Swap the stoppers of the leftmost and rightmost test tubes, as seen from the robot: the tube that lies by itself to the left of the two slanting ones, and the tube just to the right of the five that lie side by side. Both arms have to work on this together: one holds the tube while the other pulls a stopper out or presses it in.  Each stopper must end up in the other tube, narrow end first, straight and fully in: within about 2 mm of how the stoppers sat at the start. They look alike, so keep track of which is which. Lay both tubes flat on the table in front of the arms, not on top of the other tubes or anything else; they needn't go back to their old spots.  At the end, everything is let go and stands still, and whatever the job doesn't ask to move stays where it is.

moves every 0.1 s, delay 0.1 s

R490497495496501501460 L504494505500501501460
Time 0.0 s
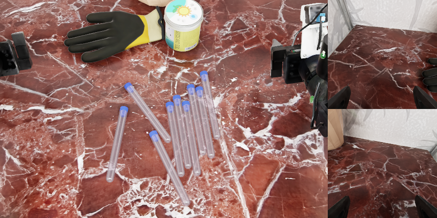C559 R569652381497534594599485508094 L420652382489541591599497514094

R479495489492502501460 L507488510501501503460
R468492484488503502460 L507486512503503507460
R464491482485505502477 L507483514505505512475
R470499480482508501486 L504486511505505515484
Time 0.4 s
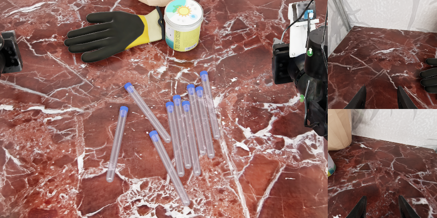C559 R560648379495538592599487511040 L422651383490541591599500511040

R473508476478510500500 L504486512506506516500
R475513472477510499500 L505485514508506517500
R475512471477510499500 L505483515509507518500
R487510477483510499500 L504484513508505514500
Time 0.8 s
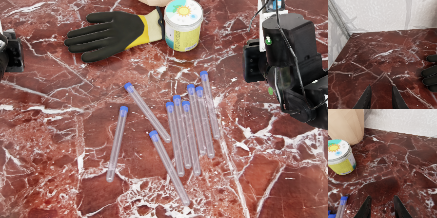C559 R546647373495553584599492511032 L423651385491537592599513505031

R487509478484510498500 L504483513509505514500
R483512476482510498500 L505482514509506515500
R472511474481508498500 L506484515509507516500
R481510479485507498500 L505484513508505513500
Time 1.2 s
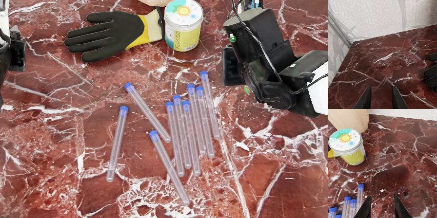C559 R537647368497565576600495508032 L424650387491533594597526500031

R485512478484508497500 L506483514509506513500
R484513476483509496500 L508483514509507514500
R474510475482508497500 L509484515509508516500
R481508478486506497500 L509486513508507513500
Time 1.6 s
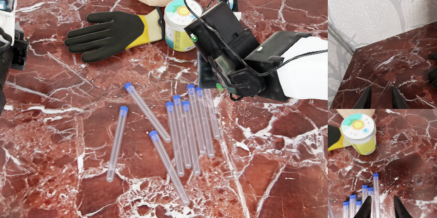C559 R526648363499576565600498504032 L425649389492528596593538497031

R483510476485507497500 L509485513509507513500
R481513474482507497500 L510485514509508514500
R470513472480506498500 L511486515509509516500
R478511475484505498500 L510486512508508512500
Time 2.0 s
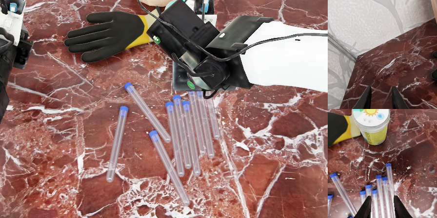C559 R519649359501582557600499500032 L426648391494524597588548494031

R482512473483505498500 L510486512509508513500
R481513472482506497500 L511487512509508514500
R471514470480505498500 L511488514509509515500
R479513474484504497500 L510488511508507512500
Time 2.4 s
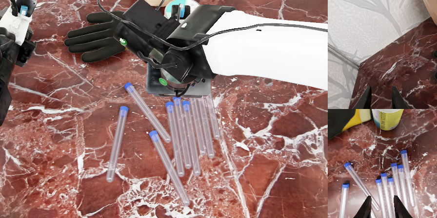C559 R506651353500590543600502497032 L428648394498519598579560490031

R482514471483504496500 L510487511508508513500
R482514471482505496500 L510488512509508514500
R473514470480505497500 L511490513509509515500
R481514473483504496500 L509492510507507512500
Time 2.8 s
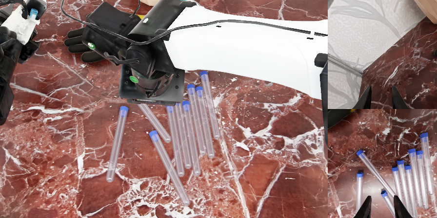C559 R495653348498595531600504494032 L430647396503515599570570488031

R483516471482504496500 L509491510507507513500
R483518470481504495500 L510490511508508515500
R478518471481504496500 L510492513509509516500
R481524471481503496500 L511495513509510519500
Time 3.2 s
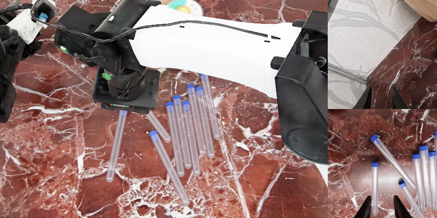C559 R485656344496598517599506490032 L432647399508511599560579486031

R488526471482503495500 L512495513510511521500
R498520477486503494500 L510493511509509517500
R503513483490502494500 L509493511509510518500
R507507486493501494500 L509493513510510520500
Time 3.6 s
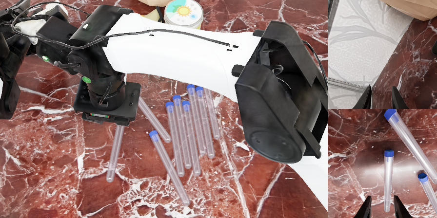C559 R478662339495600505599505487032 L436648402516508598544588486031

R508504489495500495500 L509496515510511523500
R508505490496500494500 L509499514510511523500
R509506491496500494500 L507499509508509519500
R508506492497500495500 L506499508507508516500
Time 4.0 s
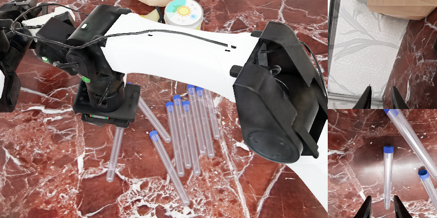C559 R478662338495600502599505486032 L438648406523505597527596489031

R506505494498500496500 L506498507507508515500
R503502497 L506499509507508515500
R502502499 L504500507505506512500
L504502506504505511500
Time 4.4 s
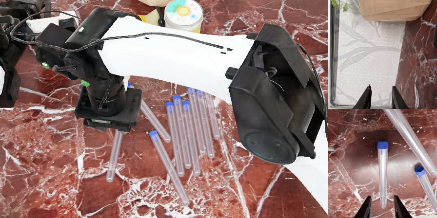C559 R480663336500600499599500486032 L440648408531503595510599494031

L503503506504505511500
R499498502 L502504505502504508500
R499498502 L500505504501503505500
R499498502 L499505502500502503500
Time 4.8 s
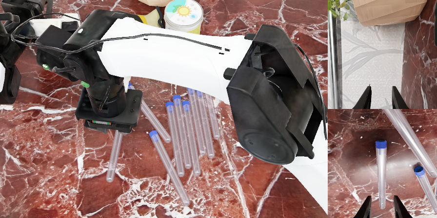C559 R480664336501600499599499486032 L442647409534502594501600498031

R499498502 L498505503
L498504503
L498504503
L498504502
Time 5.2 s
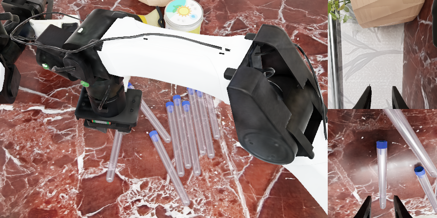C559 R480663336500600499599500486032 L442648409535502594499600498031

L499503501
L500502501
L500501500
hold
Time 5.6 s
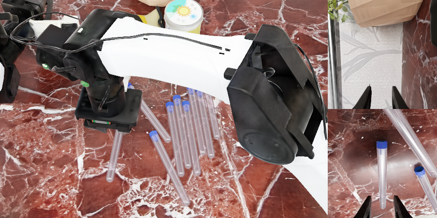C559 R480663336500600499599500486032 L441648410536503593499600497031

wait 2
R500513499
R500526497500499500500
R501532497
R500531497
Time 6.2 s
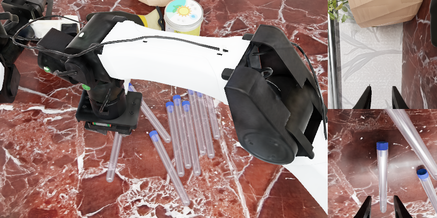C559 R480667336500600499599500486032 L441648410536503593499600497031

R497524499
R498521498
R500517497
R502514496
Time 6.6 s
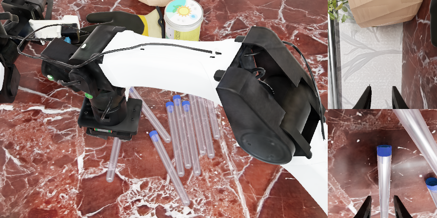C559 R479671336499600500599501486032 L441648410536503593499600497031

R503512496
R504512495
R504511495
R504511495
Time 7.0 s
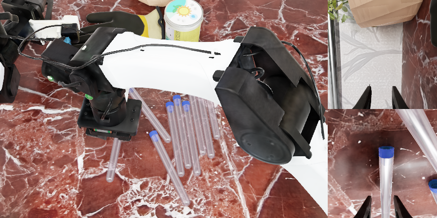C559 R479672336498600500599502486032 L441648410536503593499600497031

R503509496499499498490
R502506497500499499490
R501503498500500500494
hold
